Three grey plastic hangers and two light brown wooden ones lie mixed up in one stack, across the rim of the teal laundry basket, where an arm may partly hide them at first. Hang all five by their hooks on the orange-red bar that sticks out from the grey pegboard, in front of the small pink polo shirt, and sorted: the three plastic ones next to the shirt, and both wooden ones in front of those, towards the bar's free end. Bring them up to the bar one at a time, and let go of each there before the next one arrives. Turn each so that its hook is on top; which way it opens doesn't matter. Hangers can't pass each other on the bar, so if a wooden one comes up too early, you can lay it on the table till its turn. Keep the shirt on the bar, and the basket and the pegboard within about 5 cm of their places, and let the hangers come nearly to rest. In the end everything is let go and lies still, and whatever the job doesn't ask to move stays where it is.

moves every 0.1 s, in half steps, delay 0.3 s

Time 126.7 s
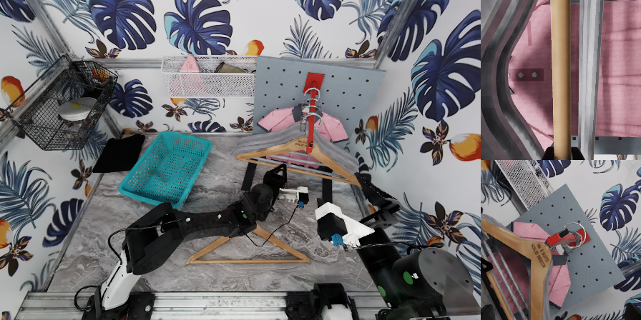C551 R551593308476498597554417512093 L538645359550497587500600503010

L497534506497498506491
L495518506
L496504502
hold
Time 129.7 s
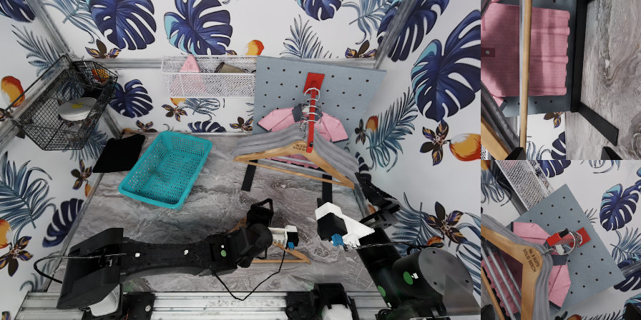C551 R551593308476498597554417512093 L523655325545533583497593465053

L424552403435482512500
L428544403435484510500
L430542403437484510500
L436536412443486511500
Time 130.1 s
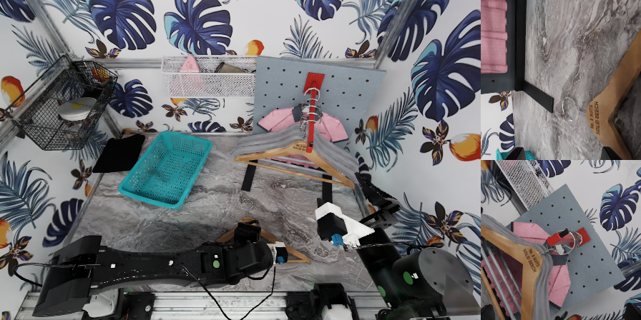C551 R551593308476498597554417512093 L513665313537557574495580440053

L443530419449488509500
L456522436461490509500
L464514449469492507500
L473508465481496506500
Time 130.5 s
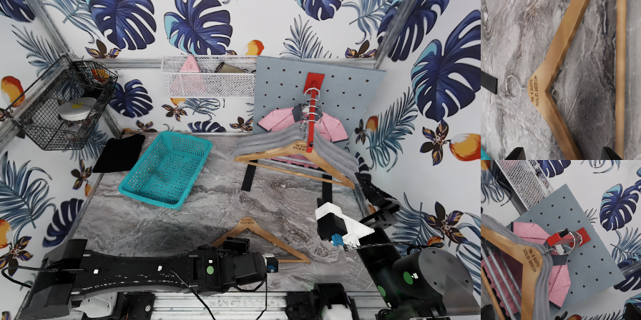C551 R551593308476498597554417512093 L504672300530578556498559419053

L478502476487498507500
L483498484493500505500
L485496487497500506500
L487496489
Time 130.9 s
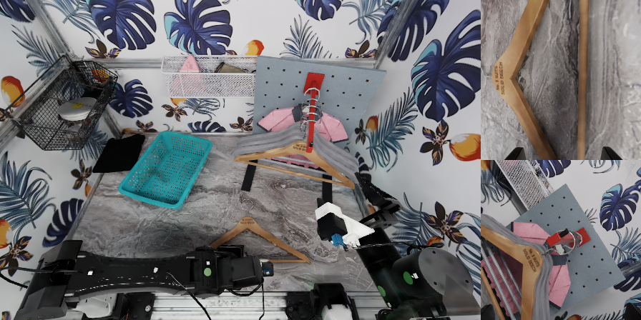C551 R551593308476498597554417512093 L500675293526587543501544410053

L487494491
L491494493
L494494497
L498496500
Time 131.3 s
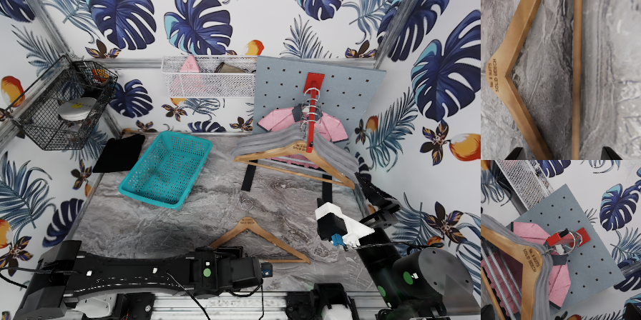C551 R551593308476498597554417512093 L499675291525588541501542409053

L502496500
L504496500
L506494501
L506496503
